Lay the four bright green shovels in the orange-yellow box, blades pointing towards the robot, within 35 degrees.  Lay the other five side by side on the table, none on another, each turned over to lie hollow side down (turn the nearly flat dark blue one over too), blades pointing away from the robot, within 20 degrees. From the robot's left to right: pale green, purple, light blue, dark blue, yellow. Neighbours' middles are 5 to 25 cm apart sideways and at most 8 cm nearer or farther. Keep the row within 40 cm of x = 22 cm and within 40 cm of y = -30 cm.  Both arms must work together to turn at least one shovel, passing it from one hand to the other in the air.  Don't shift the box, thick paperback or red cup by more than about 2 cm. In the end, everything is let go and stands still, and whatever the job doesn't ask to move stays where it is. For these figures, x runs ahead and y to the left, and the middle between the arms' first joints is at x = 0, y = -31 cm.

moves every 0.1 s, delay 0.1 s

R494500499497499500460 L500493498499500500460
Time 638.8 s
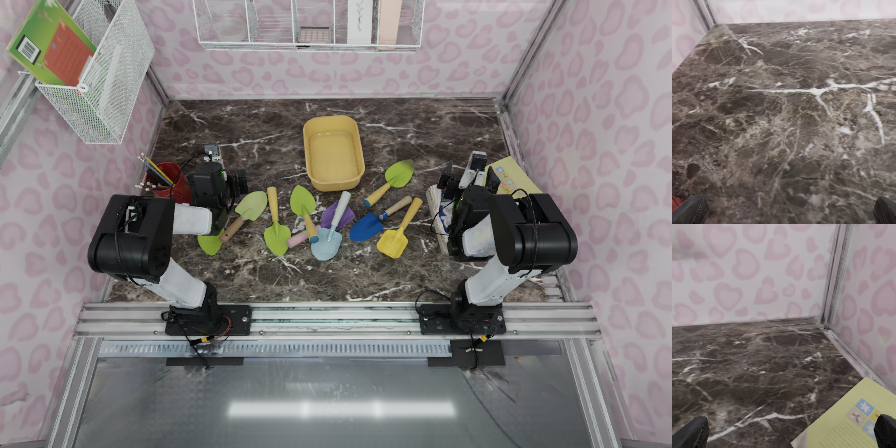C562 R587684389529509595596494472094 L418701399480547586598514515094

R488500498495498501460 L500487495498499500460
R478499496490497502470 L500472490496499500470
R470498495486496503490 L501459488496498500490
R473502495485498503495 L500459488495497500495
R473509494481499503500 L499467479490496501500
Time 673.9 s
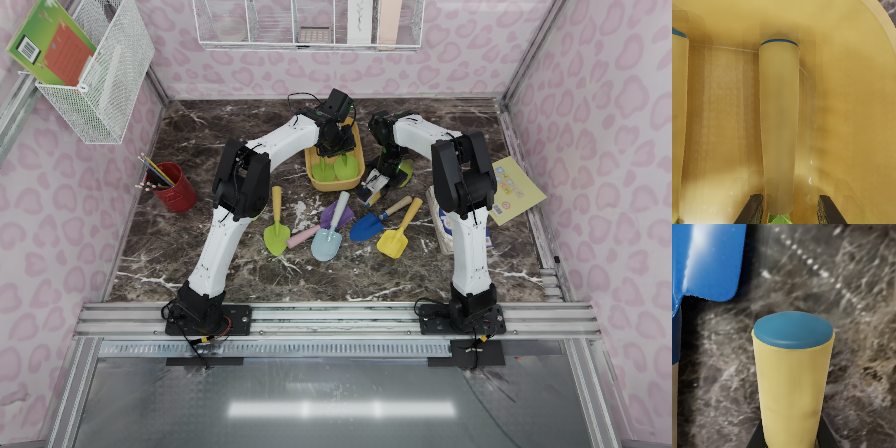C562 R528716387488598486426500568022 L506709422527588539594467509029

R502496499499500499480 L489445485503501504500
R502493499 L486437481506501506500
R502490499 L482436476507502509500
R502481500 L477449468506502512500
R501471502 L471465462505502515500
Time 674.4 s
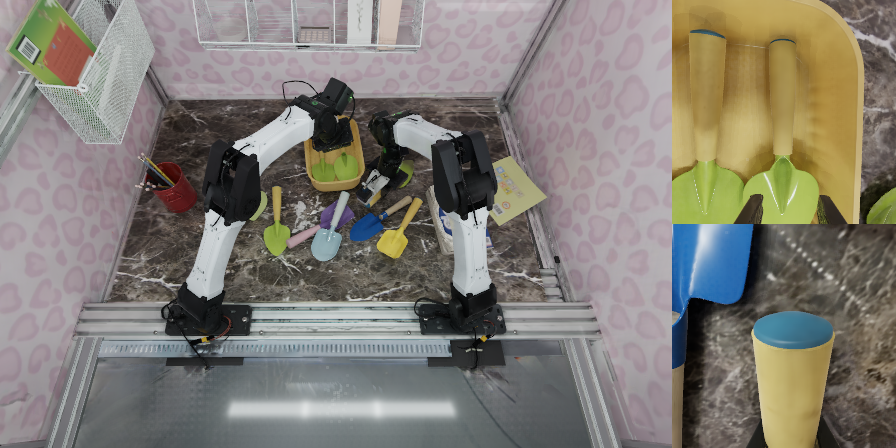C562 R528716387488598485426501568022 L502694417523588541596472507029

R500464502 L467477459504502517500
R501470500 L474481470504501514500
R502469499500503500490 L475481473505501512500
R501468499499505501490 L473482472506501512500
R500464501499507501490 L468485465505501513500
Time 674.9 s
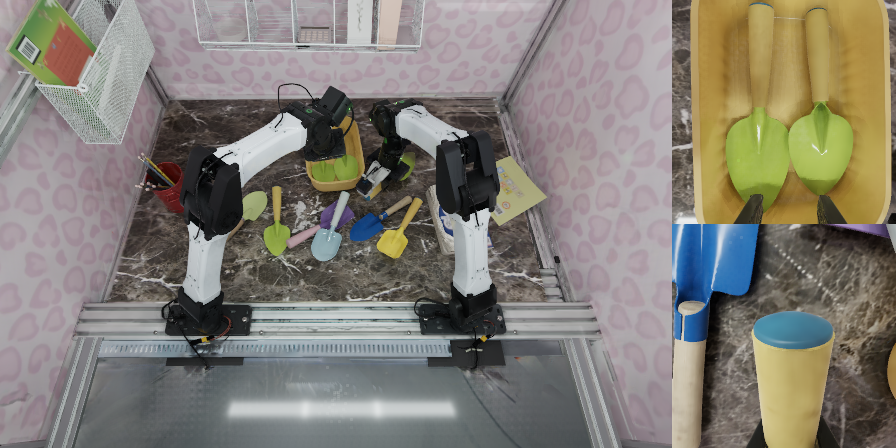C562 R527707388488598486427501568022 L493690403509590542599488504029

R500468501500507502490 L476481474506501510500
R499471502499510503490 L477482476507501507500
R498473502498513503490 L474486473507501507500
R496472506499516504490 L470491466506501507500
R496478505499513503490 L478488475506501505500
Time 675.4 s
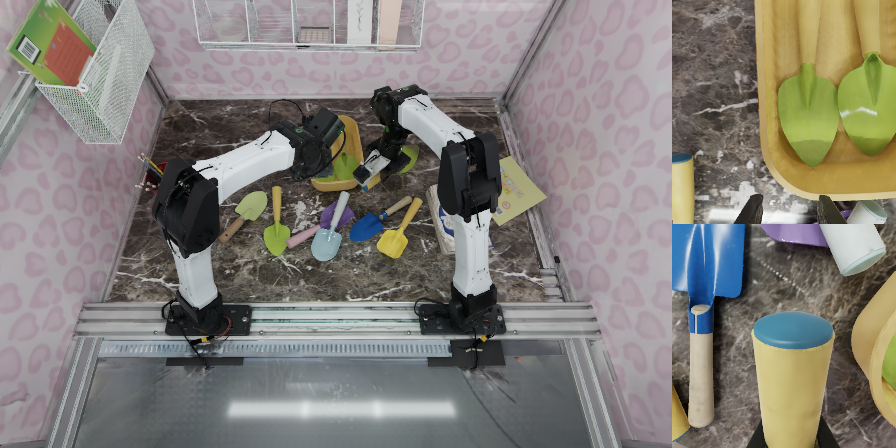C562 R526698390485598489434498575022 L483691389500590544600499502029

R497480505498514504490 L480487478506500503514
R496479506498516504490 L479491476506500501514
R494478509498518505490 L474495468504500501508
R495482508498515504490 L479493475504499501500
R495485507497515504490 L481492477505499500500
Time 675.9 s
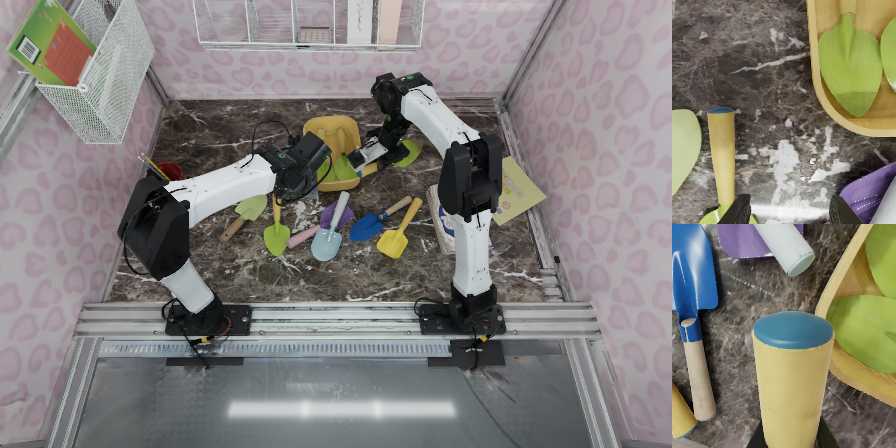C562 R524690393479598493448495585022 L474692377497589545600503500043

R495487508496516504490 L480496475505498500500
R494487510496518504490 L474501467503498500500
R495492509496515504490 L479496476504498500500
R495496509495516504490 L480496477504498499500
R495498510495517504490 L479499474504498500500
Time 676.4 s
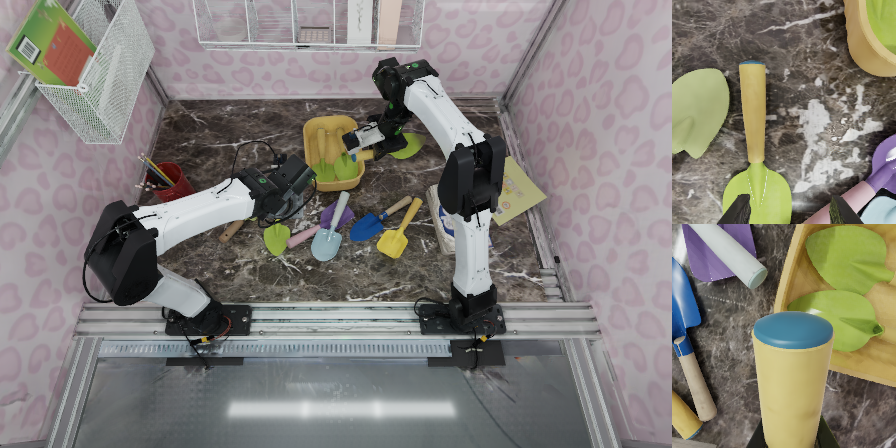C562 R521682397474596499463491593022 L466694365498589546600503499043

R493495513496519504490 L475503467503498500500
R490491516496523506490 L476501471503498500500
R488489518496526507490 L479500477503497501500
R487490520496528507490 L484498487502497502500
R487492521496529507490 L489498493501498502500
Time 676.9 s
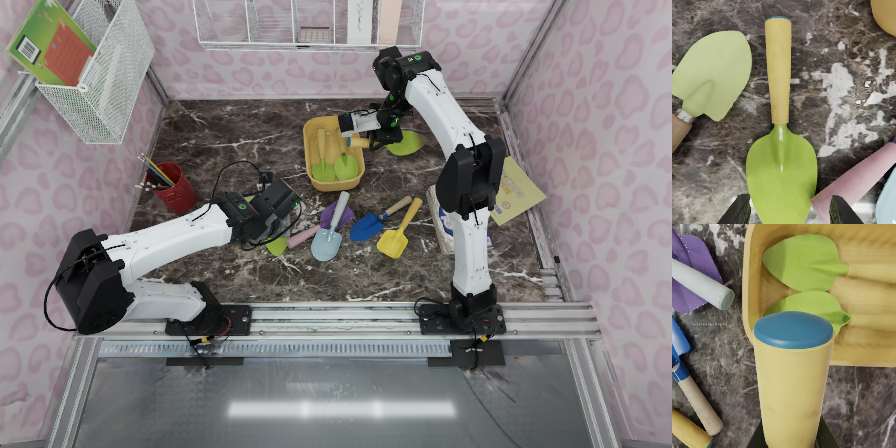C562 R519676402468595505488490599022 L459696355500588548600501499043

R487494522496530508490 L491497497501498502500
R486496522496530508490 L492497498501498502500
R483497523497530508490 L492497498501498502500
R481497526498529509490 L492497498501498502500
R481499527499529508490 L493497498
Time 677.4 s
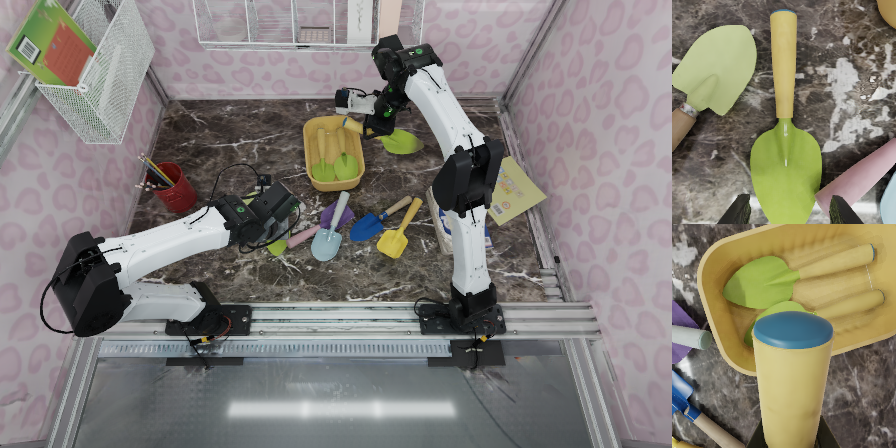C562 R516671407465593514524494597022 L459696354499588548600501500043

R483501529500530508490 L495498499
R484504530501531507490 L496500499
R484505532502531507490
R485509533502531507490
R485513533501531507490
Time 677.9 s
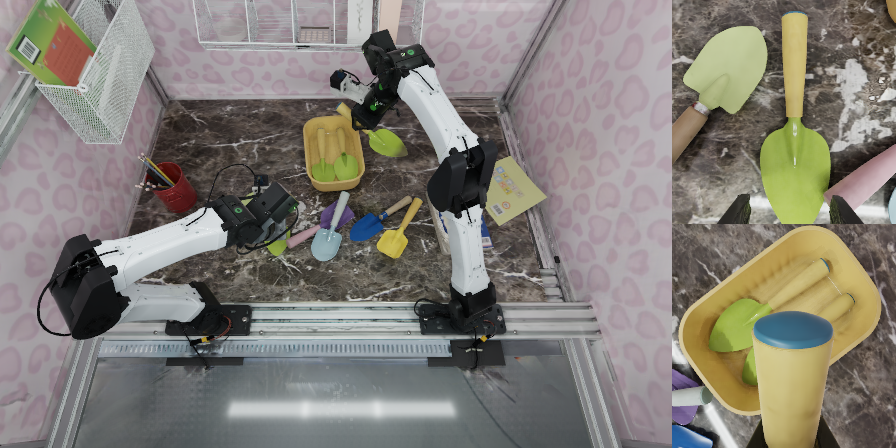C562 R511669414464590525555499583022 L457695353497587549600503501043

R486518533501531507490
R486520534501531506490
R486522534501532506490
R485522535502532507490
R486522535504532507490
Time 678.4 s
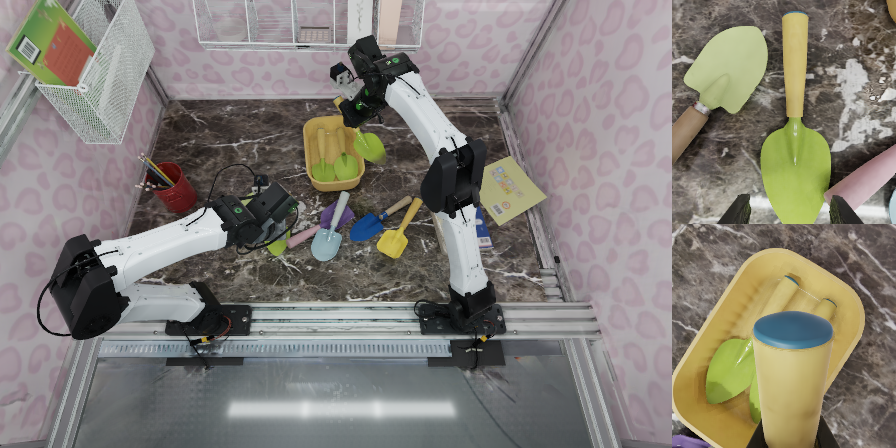C562 R507674420470589535581504559022 L457695353497587549600503501043

R487518534505530507490
R490515530505524506490
R492518528504520505490
R494517526504517504490
R494514524505515503490
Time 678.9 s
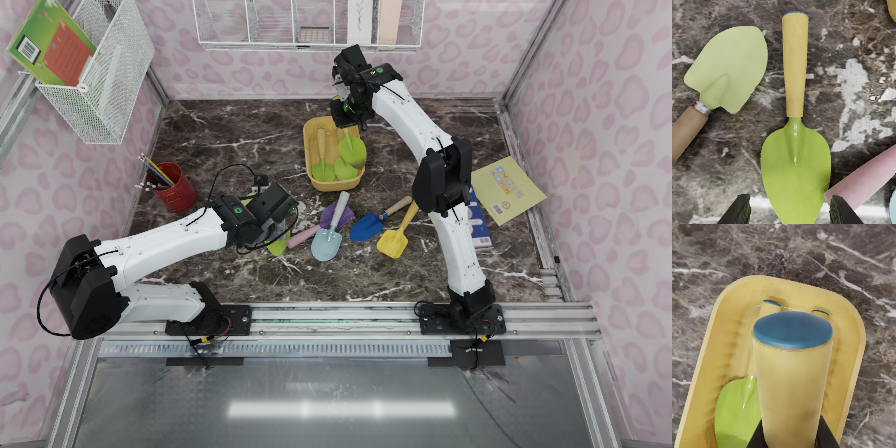C562 R504680425476587542594510534022 L457695353497587549600503501043

R493512522505513503490
R493510521505512502490
R494508519505509502490
R495508520505509502490
R495507520506509502490
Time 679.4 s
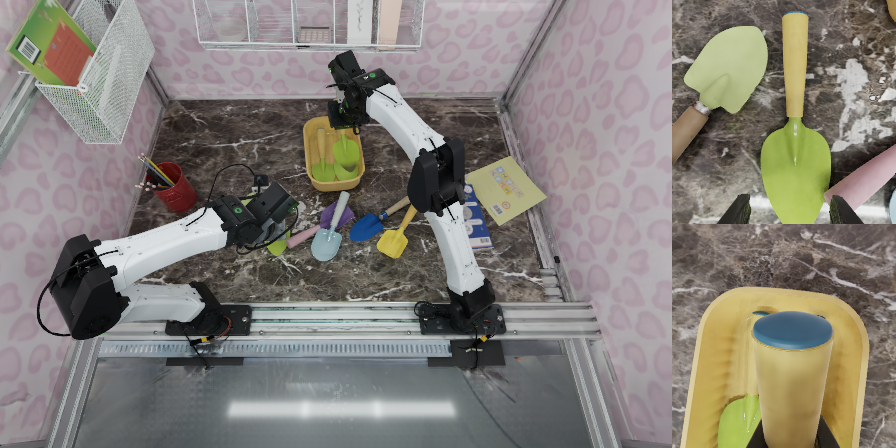C562 R503684427480587545597512522022 L457695353497587549600503501043

R494508520506508502490
R494507518506506501490
R495505517505504501490
R496504516505503500490
R497503516505503500490
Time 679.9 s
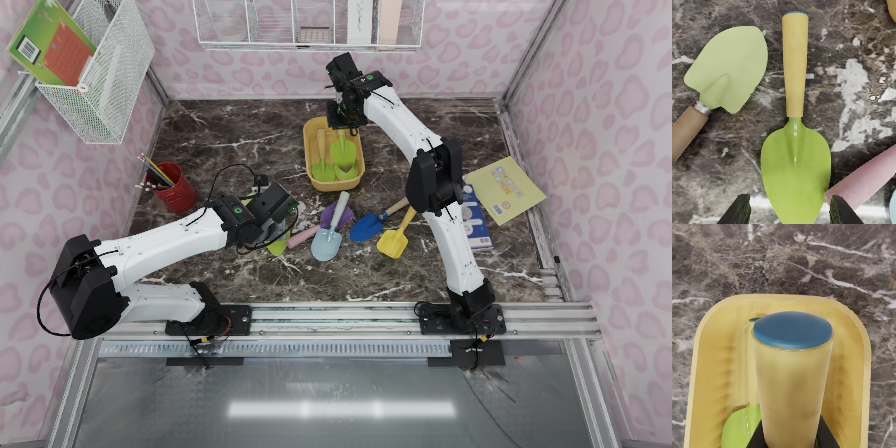C562 R503685428481586546598513516022 L457695353497587549600503501043

R497503515505503500490
R498503514505502500490
R498503512504502500490
R498501509503501500490
R498499506
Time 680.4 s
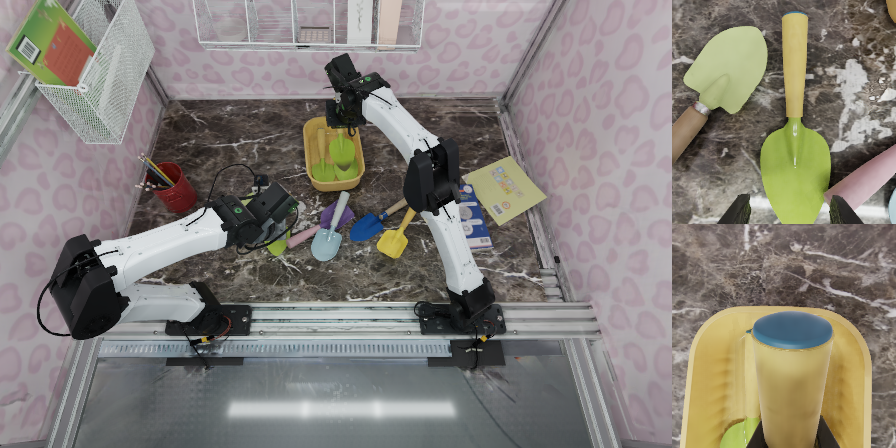C562 R503687431482585549598512515022 L457695353497587549600503501043

R499498503
R500498500
hold
hold
R501500498
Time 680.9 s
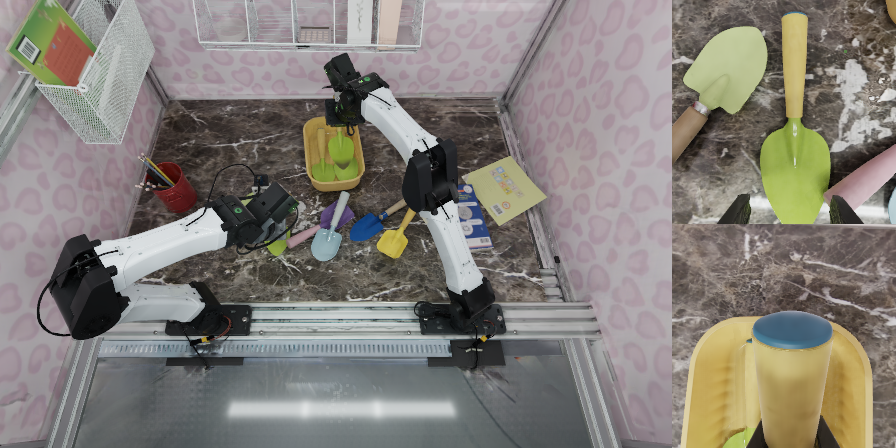C562 R502686433482584551598512514022 L457695353497587549600503501043

R500500498
R500500498
R501500498
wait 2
R500498499
R500497499
R500497499
R500497499
R500497499
R500497499
R498507497498499499490 L501508511
R496517495495499498490 L501516521
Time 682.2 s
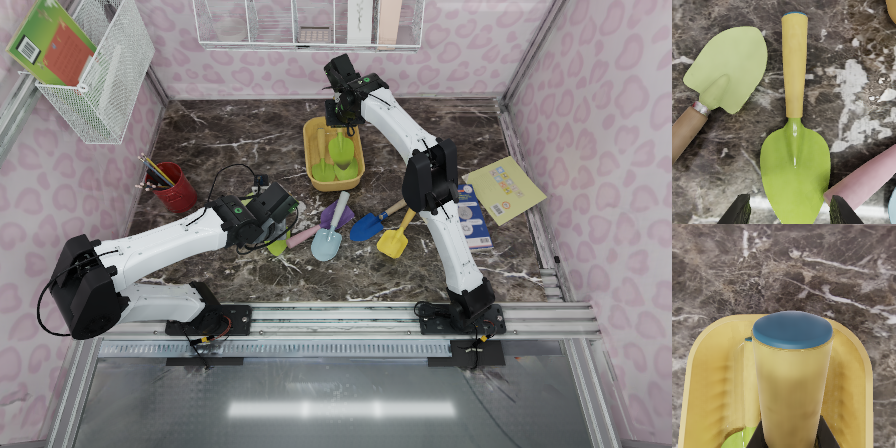C562 R502687432483585550598512514022 L457695353497587549600502501043

R496525495494499497490 L502525531501500501500
R495533496494499497490 L503530535
R496541497494500497490 L506529538502502500500
R498539498494500497490 L507519532503502498500
R499538500496500498490 L508521530503503498500
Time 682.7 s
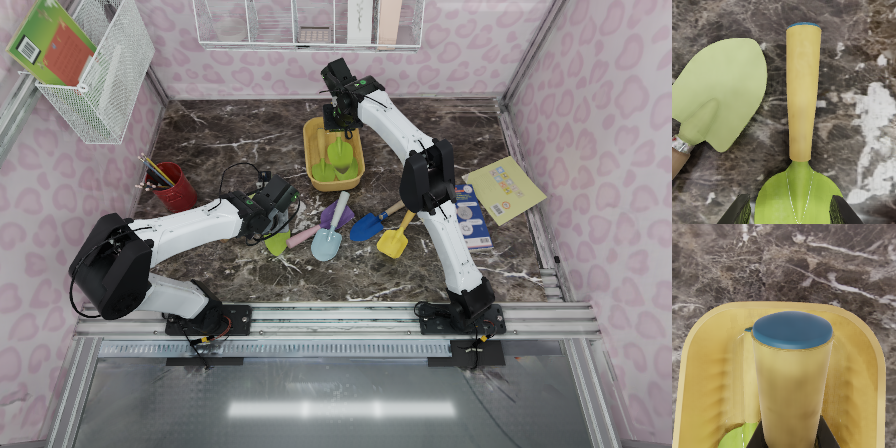C562 R501691431484587547598510515022 L456706363494588547600505504043

R498537501 L507525529503503498500
R498532501 L504525524
R498519503 L503522519
R496508506 L504516517503502498500
R496507505 L504510513502501499500
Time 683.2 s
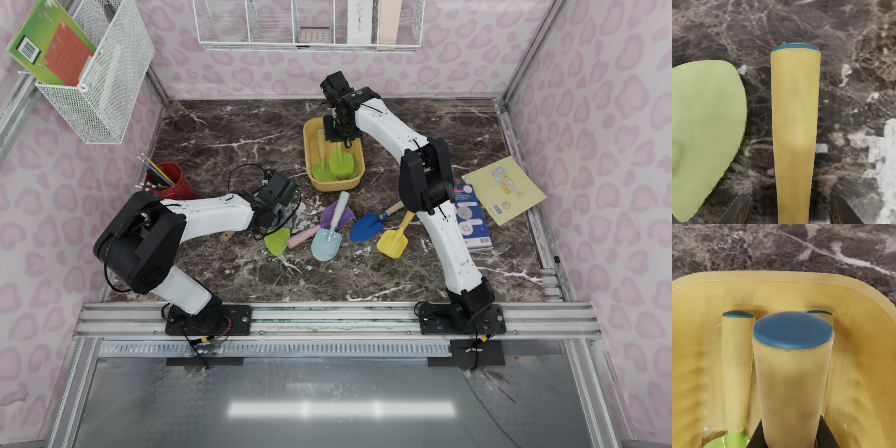C562 R502700430486589544599509515022 L457715371496587549600504502044

R498508503 L502508508
R498508502 L502504505
R498509501 L501502504
R499509500499500500514 L500503503
R500509500498500500514 L500503503
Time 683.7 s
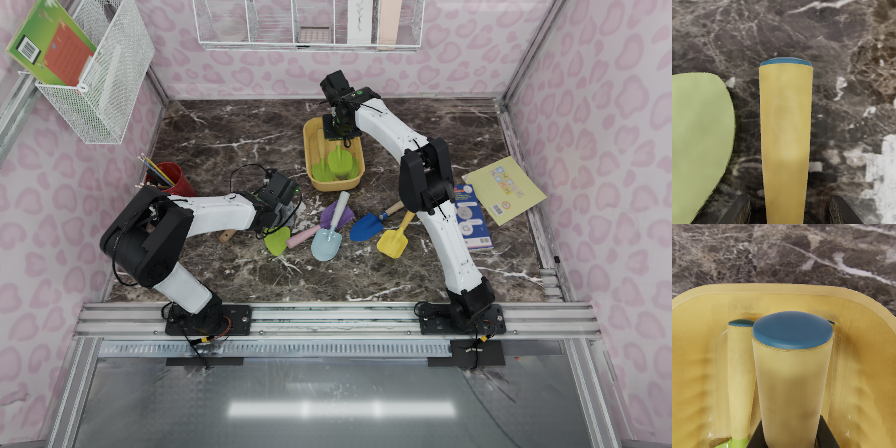C562 R501699431485588546598510515022 L458716373497587550600503502044

R500509499498500500512 L500502502
R501508498 L500502502
R501503499 L499502501
L499502500
R501493499 L499502499499500500460
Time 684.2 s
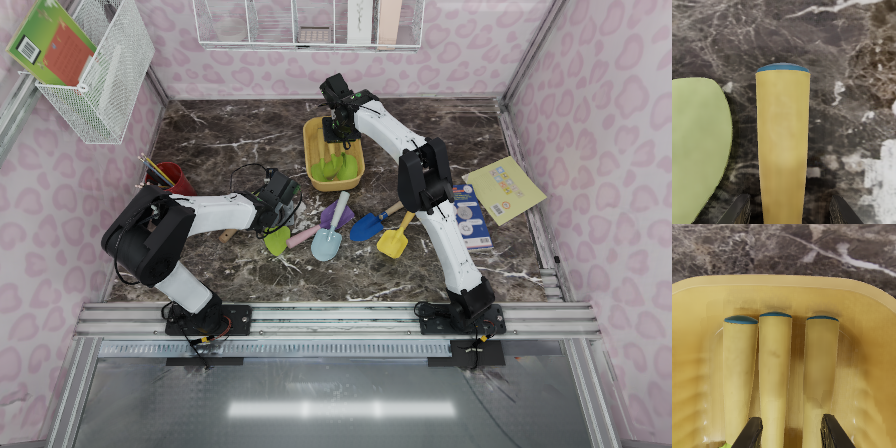C562 R501702430485588544598510515034 L458716374497586551600503502044

R502488497 L499502499499500500460
R504474492503501501500 L498502498499500501479
R507461486505502502500 L498502498499500501481
R507457487506503503500 L498502498499500501481
R508443485509506504500 L497501499499500501481
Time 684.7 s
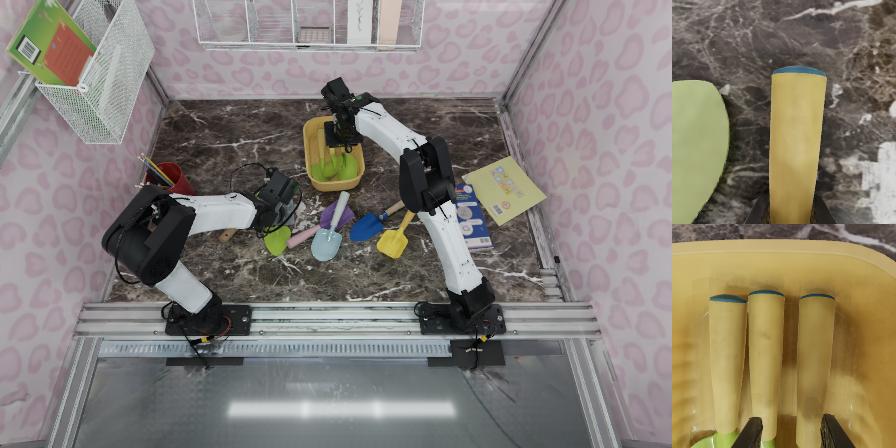C562 R503704427486590541599509514034 L458716374498586551600502501020

R511440482511509504500 L496500501
R517447475509511502500 L496500502
R520456471507513501500 L495497505
R522463470506515500500 L494495506
R525470467504517499500 L494492508
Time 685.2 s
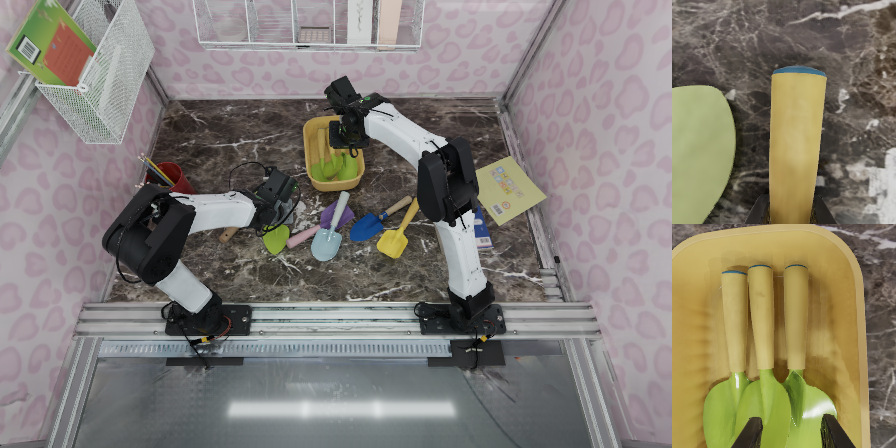C562 R507692416489588546599510505034 L457716375497587550600503502020

R520474477504514499500 L497492507
R522477475504515499500 L501484507
R526481470503516498500 L504477509
R531484462502517497500 L506469511503501498490
R524480472503514498500 L505472510504501498490
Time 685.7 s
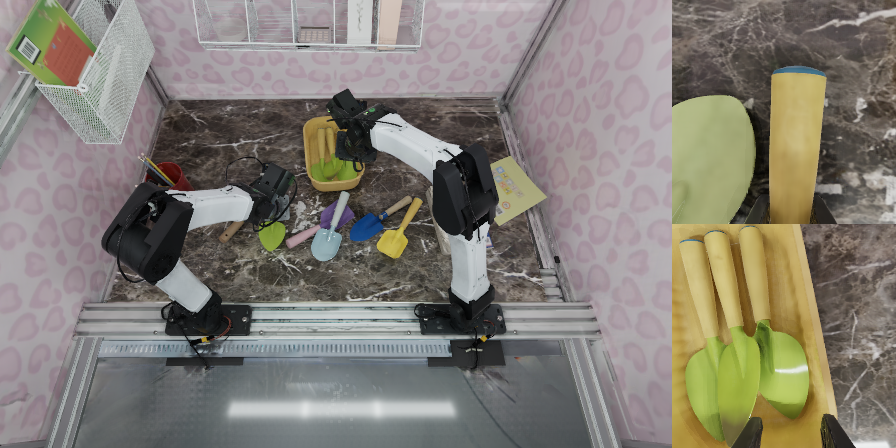C562 R513690403499589545599507488034 L455715377495588547600505502020

R524482472504514498500 L507465511504500497490
R527486470503515497500 L510458513503500497490
R531491462502517496500 L513449517504500497490
R525488471503514497500 L511457514504500497490
R526488471503514497510 L511462512503500498490
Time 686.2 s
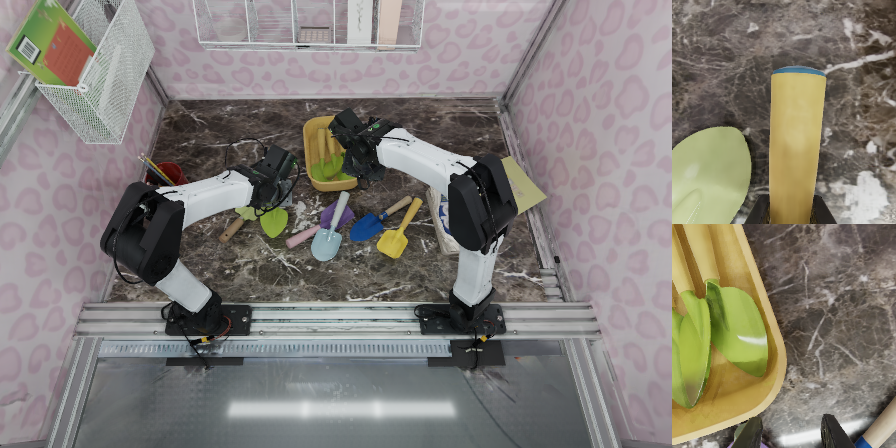C562 R520690389508590543596504473034 L458704382496587548600504501020

R529491469502515497510 L512463512
R533494462501517496506 L517457519
R527492470502514496500 L515465516502500498490
R527492470503513496500 L515475517
R529494468503512496500 L517481518500499499490
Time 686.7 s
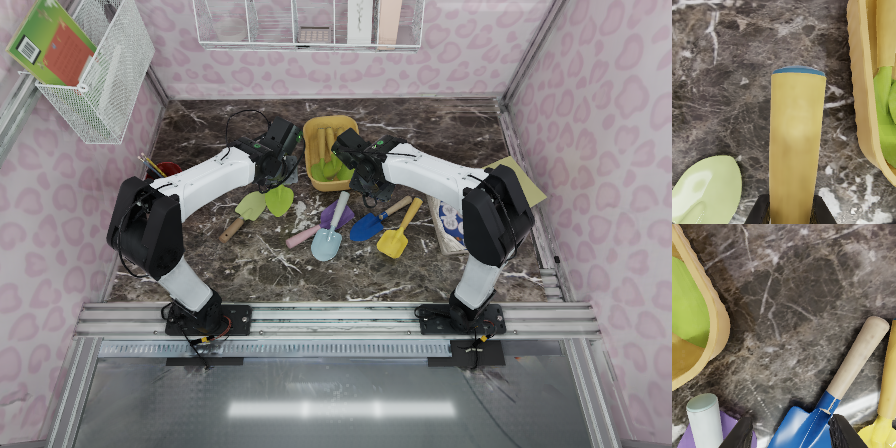C562 R526692377516590539591502458044 L463691390497587550600503501020

R533496462502512496500 L523479526
R528492471502510496500 L520479521503499497490
R527491472503508497500 L522485522504498497490
R528493471503506497500 L524492524504498497490
R531496463503504496500 L530496533504498497490
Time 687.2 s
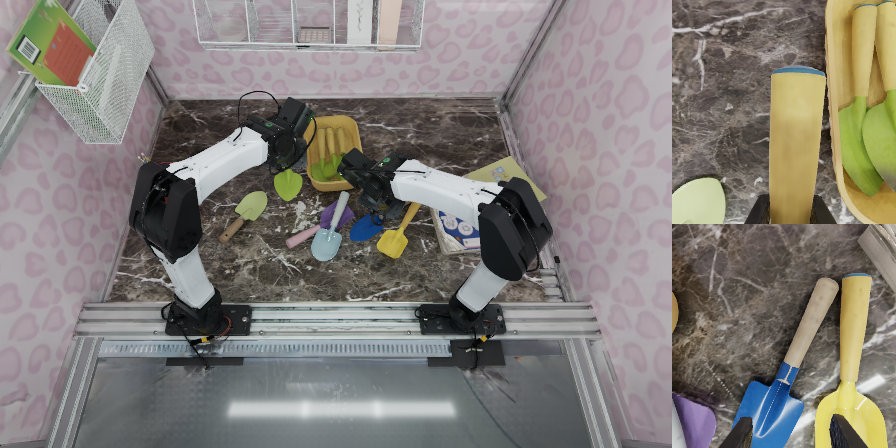C562 R533694364521591537586500449044 L469687399496587549600503502020

R525492474503503497500 L523495525504498497490
R520491482504503497500 L522495525505497497490
R518491488503503496500 L523496527506497496490
R519494486503501496500 L529499535507497496490
R518492489503501496500 L523499527506498497490
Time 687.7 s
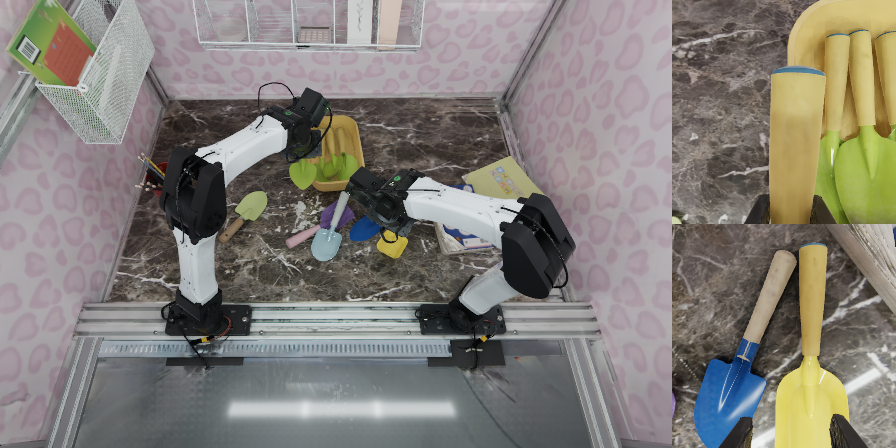C562 R538695355522591536584501446044 L478691409497587549600502503020

R516491493503501496500 L522496526506498497490
R513490497503501496500 L521490525507498496490
R512492498503500495500 L523487527507497496490
R512492498503500495500 L520490522506497497490
R513492498502500495500 L516492516504498498490
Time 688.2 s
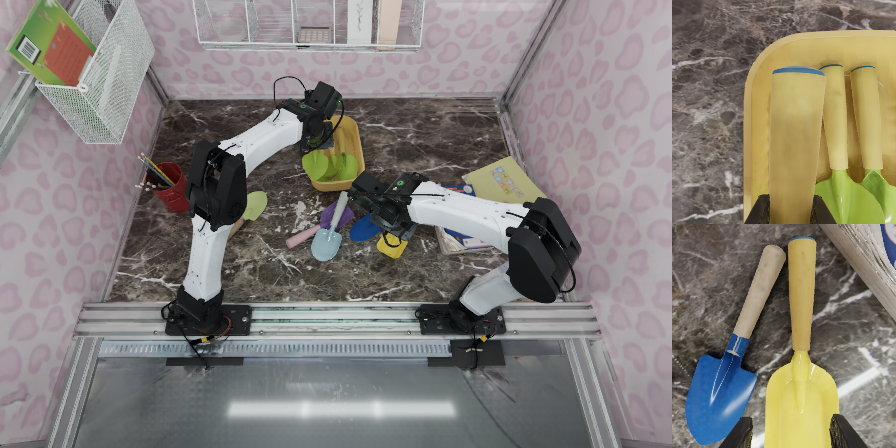C562 R539695353522590537584501446044 L485694419498586551600500504020

R511493498502500496500 L512493510504498498490
R508495499 L510491509504498498490
R505498499 L511489509504498498490
R502500500 L512488510504498498490
L512489510504498498490
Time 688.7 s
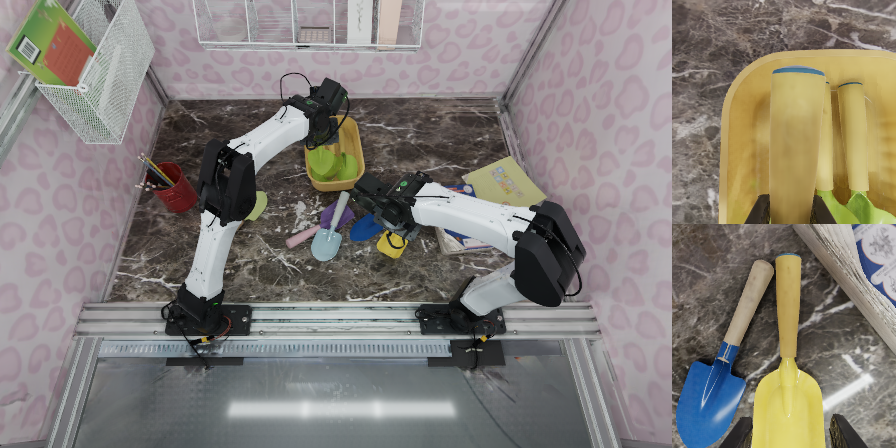C562 R542693353526589539584499446044 L489695423499585552600499504020

L511490508504498498490
L509490506504498499490
L507490504503498499490
L507490503503499499490
L506490502504499499490
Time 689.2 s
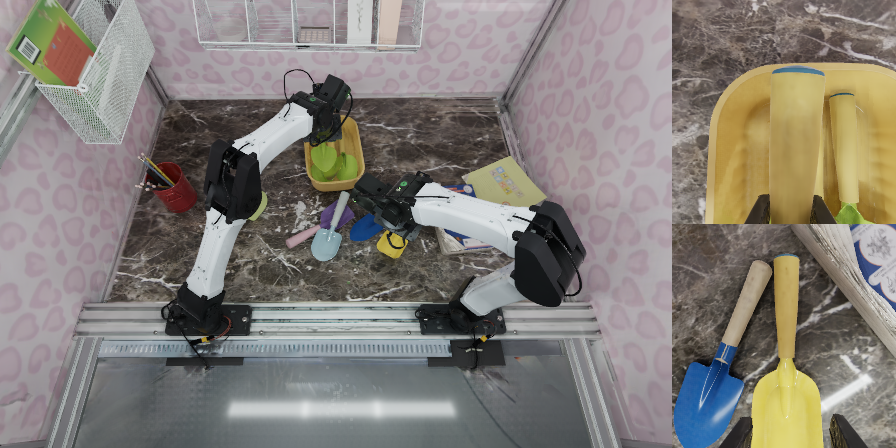C562 R542693353526588539584499446044 L490695426499585552600499505020

L506490502504499498490
L506491502504499499490
L505491502504499498490
L504491502503499498490
L502492503503499498490
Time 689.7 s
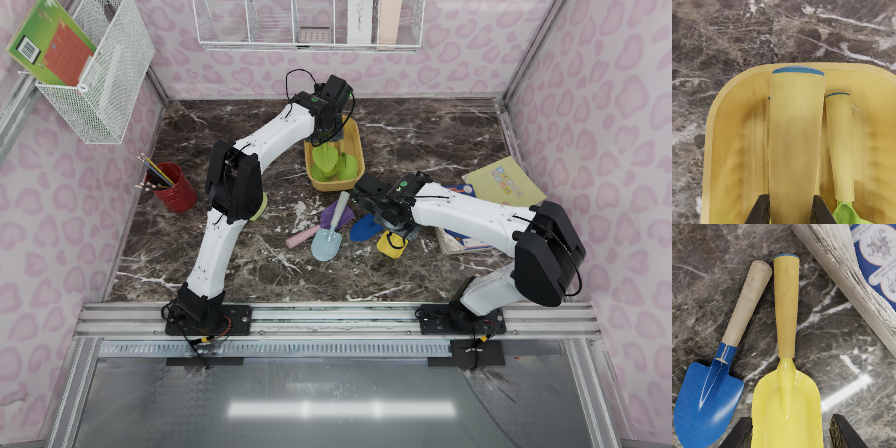C562 R542693353526588539584499446044 L491694425498585553600499505020

L501492503
L500493502
L500494501
L500494501
L500495500
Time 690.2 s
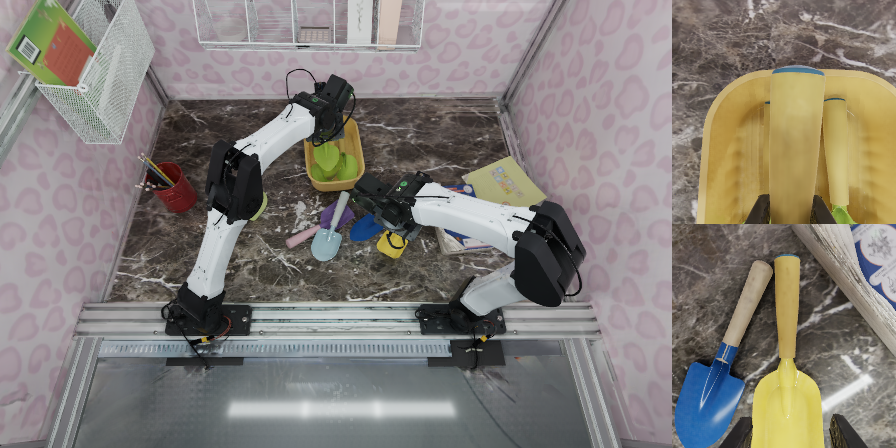C562 R542693353526588539584499446044 L492694426499584554600498506020

L500495500
L500495500
L500495500
L500495500
L500495500
L500496500
L500497500
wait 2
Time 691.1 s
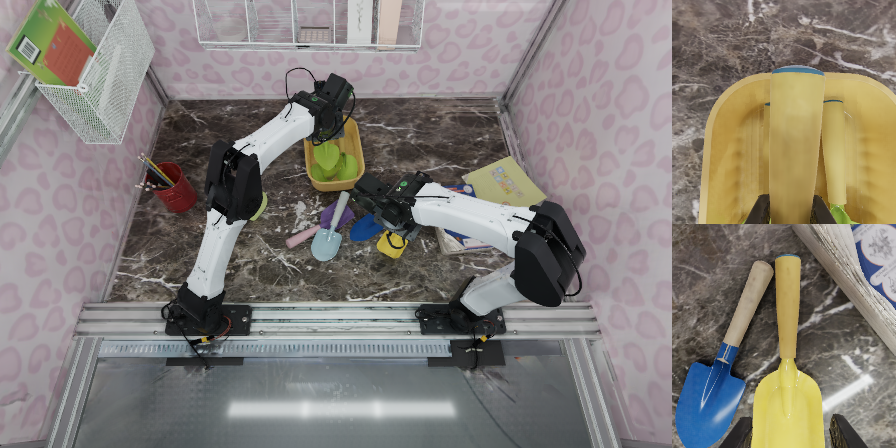C562 R542693353526588539584499446044 L492693426499584555600497506020

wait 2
R503509505 L497505499496500500490
R507518511499500501500 L495510499493500500490
R511529518 L494520498490501499490
R512536522 L493535497486501500490
R507537523499498501500 L490550495483501501490
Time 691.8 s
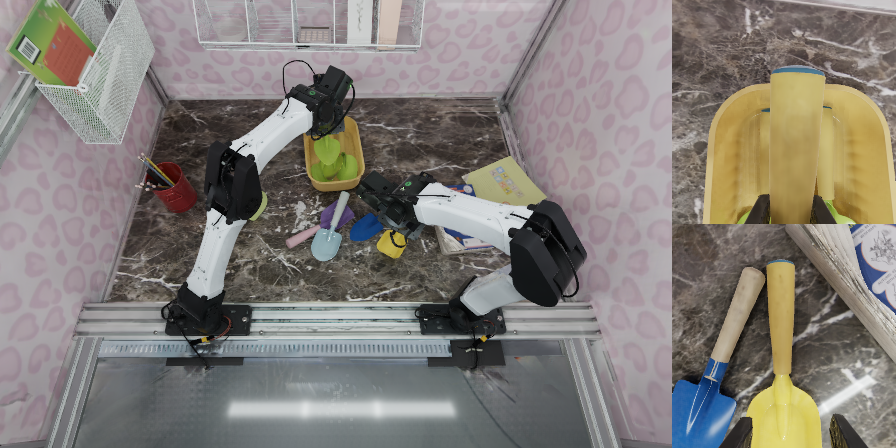C562 R546698356526589537583499444044 L492688427502583555600494505020

R504538523500497501500 L492559495484502502490
R502538524501497502500 L495564492487502502490
R500532519501497502500 L498559492490502502490
R499525516502497502500 L500553494492502502490
R495513511502498503500 L501538498495502501490
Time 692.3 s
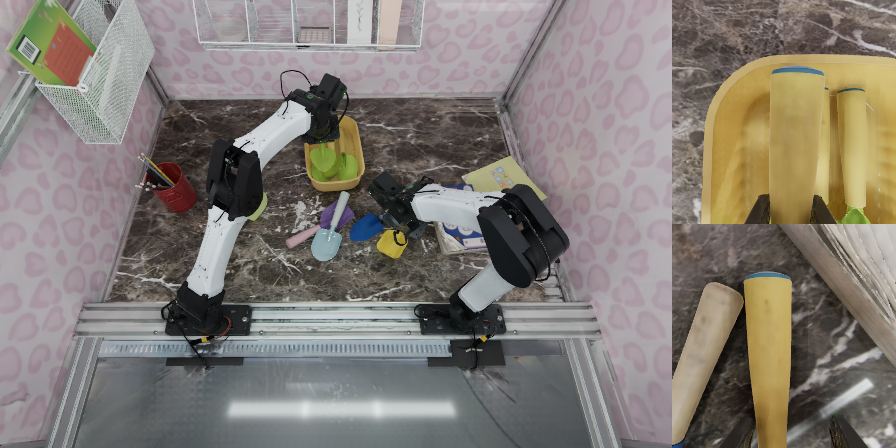C562 R551712362527590535583496444044 L489699426501589546600496506020

R495507507502498502500 L502532500496501501490
R496504504 L500533498495501501490
R499505501 L499532496494501502490
R500505500 L499533496494501502490
R501505499 L499533495493501502490
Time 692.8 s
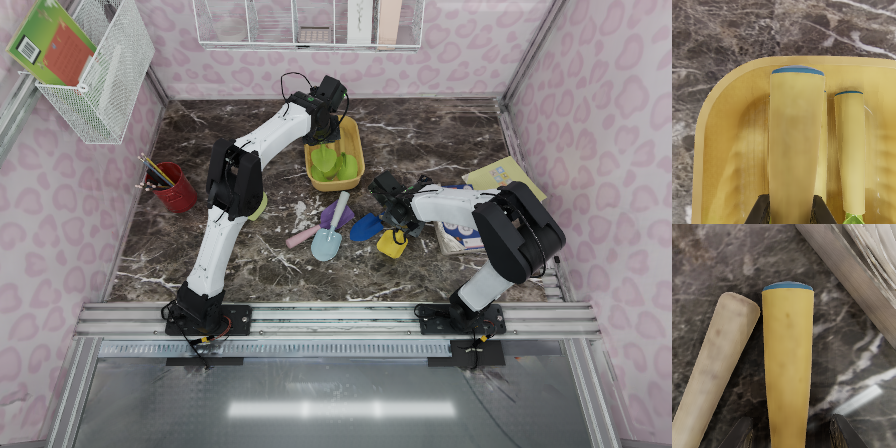C562 R550714365525589538584499446044 L490700427502588547600494506020

R501504498 L498531495494501502514
R501503499 L498522496495501502513
L498509498498501501511
L500498501
L500496502
